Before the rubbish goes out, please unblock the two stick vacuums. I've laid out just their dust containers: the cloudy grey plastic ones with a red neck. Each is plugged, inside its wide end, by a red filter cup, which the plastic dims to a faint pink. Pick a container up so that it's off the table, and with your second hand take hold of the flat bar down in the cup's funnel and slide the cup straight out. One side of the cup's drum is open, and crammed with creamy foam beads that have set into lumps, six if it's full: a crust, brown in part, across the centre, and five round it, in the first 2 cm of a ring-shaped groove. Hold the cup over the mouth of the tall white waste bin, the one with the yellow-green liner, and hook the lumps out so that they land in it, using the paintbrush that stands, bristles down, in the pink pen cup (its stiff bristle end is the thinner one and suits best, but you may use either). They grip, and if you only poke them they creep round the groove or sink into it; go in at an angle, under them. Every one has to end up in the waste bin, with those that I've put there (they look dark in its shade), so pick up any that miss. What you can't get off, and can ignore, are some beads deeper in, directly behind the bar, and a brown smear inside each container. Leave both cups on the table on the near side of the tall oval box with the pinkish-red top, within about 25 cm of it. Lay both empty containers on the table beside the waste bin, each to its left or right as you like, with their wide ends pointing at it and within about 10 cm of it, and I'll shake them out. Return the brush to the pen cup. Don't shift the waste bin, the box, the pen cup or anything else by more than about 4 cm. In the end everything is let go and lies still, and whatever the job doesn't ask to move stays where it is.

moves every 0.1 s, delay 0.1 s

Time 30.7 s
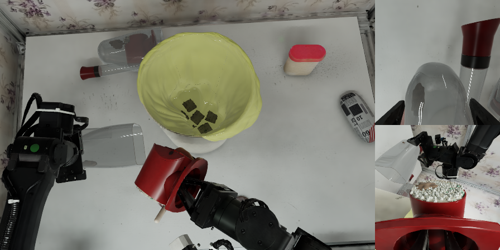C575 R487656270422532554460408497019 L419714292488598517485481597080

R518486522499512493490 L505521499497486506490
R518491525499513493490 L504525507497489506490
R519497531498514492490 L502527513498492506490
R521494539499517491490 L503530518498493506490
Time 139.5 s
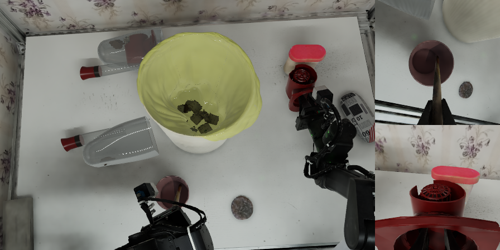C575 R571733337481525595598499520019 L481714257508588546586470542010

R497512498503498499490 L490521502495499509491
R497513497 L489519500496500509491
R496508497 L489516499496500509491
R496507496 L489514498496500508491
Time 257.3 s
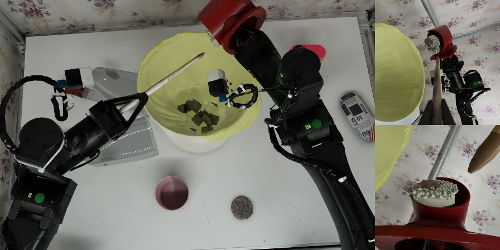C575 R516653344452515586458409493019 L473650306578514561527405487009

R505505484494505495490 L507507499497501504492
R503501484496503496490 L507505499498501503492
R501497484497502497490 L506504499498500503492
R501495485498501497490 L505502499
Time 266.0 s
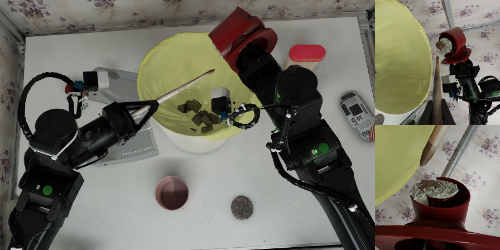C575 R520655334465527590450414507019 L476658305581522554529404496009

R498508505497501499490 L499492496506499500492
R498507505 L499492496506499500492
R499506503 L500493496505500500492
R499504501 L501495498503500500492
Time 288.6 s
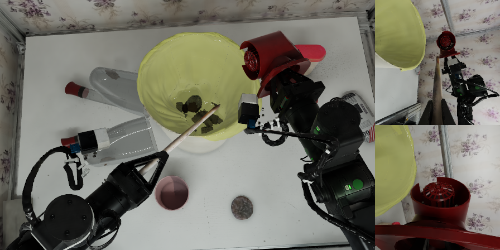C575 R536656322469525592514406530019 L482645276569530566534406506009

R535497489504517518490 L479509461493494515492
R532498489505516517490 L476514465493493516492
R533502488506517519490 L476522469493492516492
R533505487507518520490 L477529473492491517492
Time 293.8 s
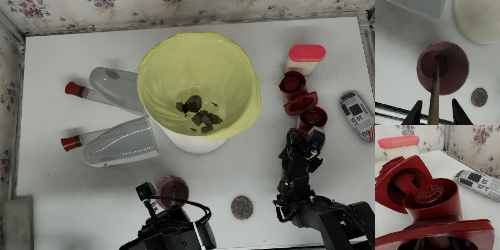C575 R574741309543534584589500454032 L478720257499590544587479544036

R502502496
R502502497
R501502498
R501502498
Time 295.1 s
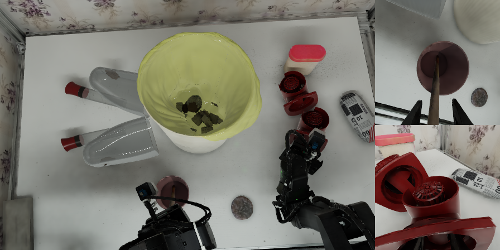C575 R575742307545535582588498452032 L478720257498590544588480544036

R495495485 L493477487500498502500
R496493487 L498474488
R497493489 L499476489501498499500
R496493489 L501474490501499498500
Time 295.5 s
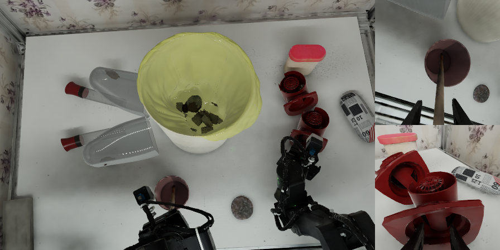C575 R572740303545535582588498453032 L477715253496590542588483544036

R497494490 L502477492502499497500
R499495492 L501481493502499498500
R500497493500501500500 L501483494502498498500
R500497493 L501483496502498497500
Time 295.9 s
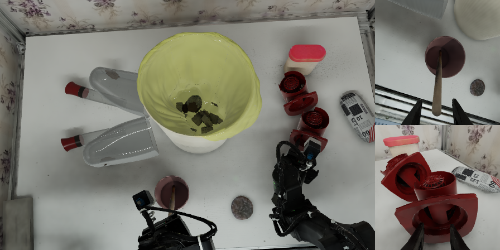C575 R571739301545535583588498453032 L478710251497591542588483544036

R500497493 L502484497502498497500
R498496495 L502485497502499498500
R499496495 L502484496502499497500
R500497496 L502487497502499498500
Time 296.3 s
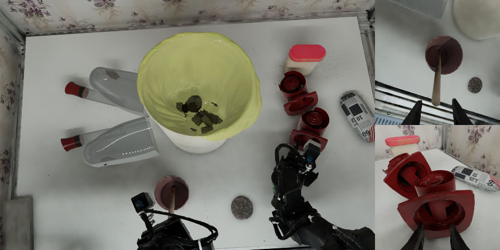C575 R570738299544535583588499453032 L478707250498590542588482544036

R502497497 L501491499502499498500
R502498498 L501493499502499498500
R502498499 L502493500502499498500
R502498499 L502493500502499498500
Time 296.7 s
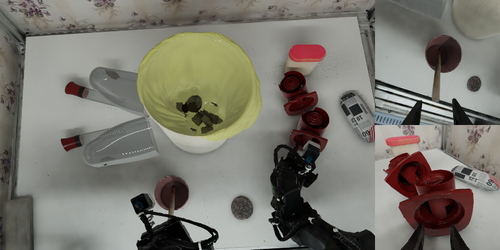C575 R569738299545535582588498453032 L478706249498591542588482544036

R502498499 L502493500502499498500
R501498499 L502494500502499498500
R501498499 L501495501
L500497502
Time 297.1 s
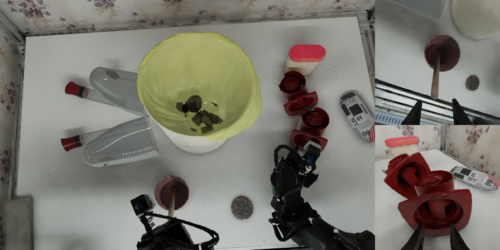C575 R570737299545534582588498452032 L479705249499590543588480544036

L500498502
hold
hold
hold
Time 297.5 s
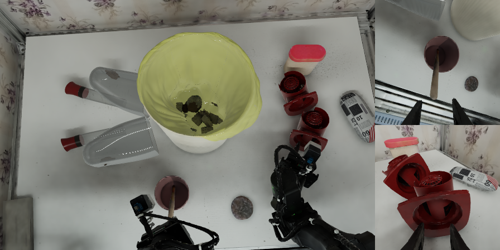C575 R570737298545534582588498452032 L479704249498590544587480544036

hold
hold
hold
hold
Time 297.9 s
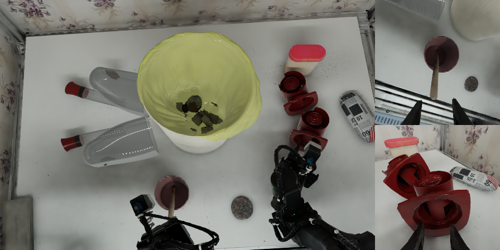C575 R570737298545534582588498452032 L479704249498590544587480544036

hold
hold
hold
hold
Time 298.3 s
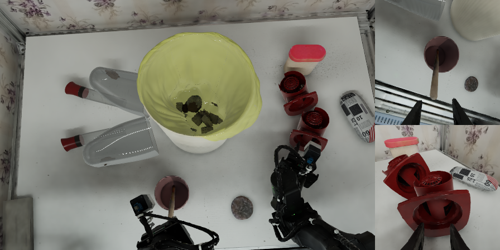C575 R570737298545534582588498452032 L479704249498590544587480544036

hold
hold
hold
hold
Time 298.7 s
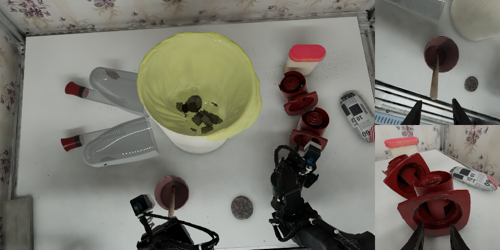C575 R570737298545534582588498452032 L479704249498590544587480544036

done
